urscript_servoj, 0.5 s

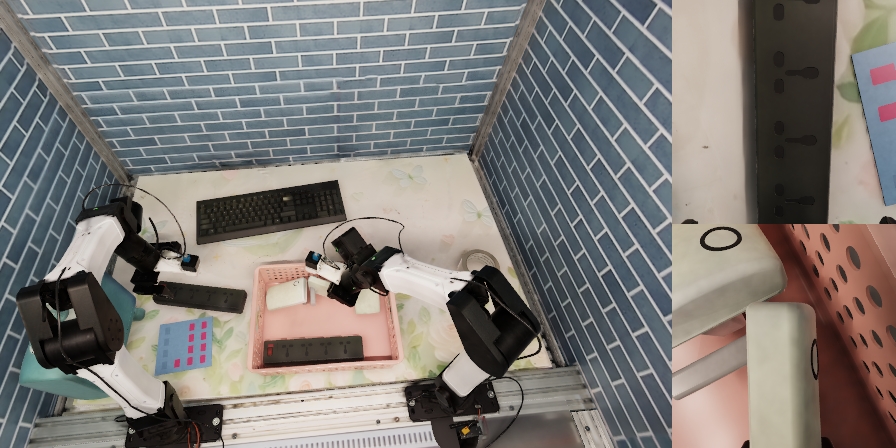R joints 36 91 52 -25 -14 -23, 265 -64 54, 19 44 -88, 88 -47 -4, 28. L joints 11 103 81 -73 14 113, 308 323 99, -5 -25 -97, -98 20 0, 81. Camera -119 -46 904, 57 -4 -82, -9 -100 -1
servoj([0.6210, 1.5904, 0.9080, -0.4316, -0.2397, -0.3987]) # right
rq_move(178) # right
servoj([0.1865, 1.7993, 1.4114, -1.2784, 0.2443, 1.9656]) # left
rq_move(30) # left

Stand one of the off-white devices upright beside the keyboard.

servoj([0.6231, 1.4908, 1.1494, -0.7529, -0.2388, -0.3998]) # right
rq_move(255) # right
servoj([0.1364, 1.7863, 1.4492, -1.3782, 0.3039, 1.8003]) # left
rq_move(26) # left
